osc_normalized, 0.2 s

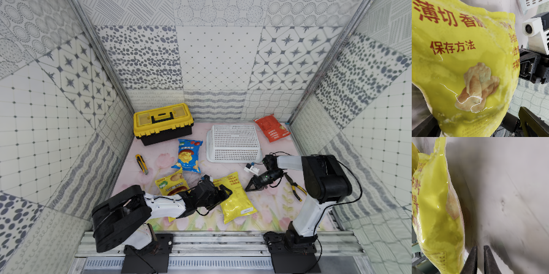R 229 -162 21, -27 73 -63, 20 -59 -78, 7. L 181 -29 56, 26 -75 -61, 20 -58 79, 91. Camera -41 61 799, 63 0 -78, 0 -100 0

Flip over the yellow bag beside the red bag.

[-0.003, 0.003, 0.000, 0.000, 0.000, 0.000, 0.87, 0.007, -0.028, 0.028, 0.000, 0.000, 0.000, -0.96]
